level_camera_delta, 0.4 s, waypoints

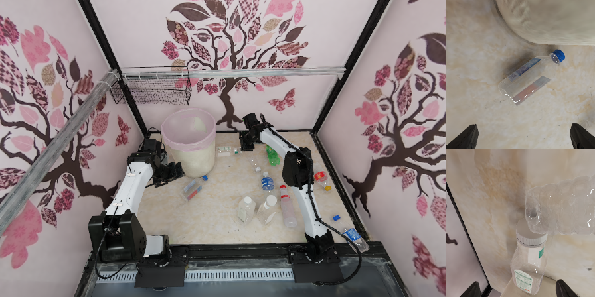R 97 762 695, -31 86 41, 7 45 -89, 66. L -227 692 428, 24 92 30, 92 -32 23, 82. Camera 868, -1 75 66, 100 1 0

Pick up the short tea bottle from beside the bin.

R489572522497500498501 L500500500500500500501
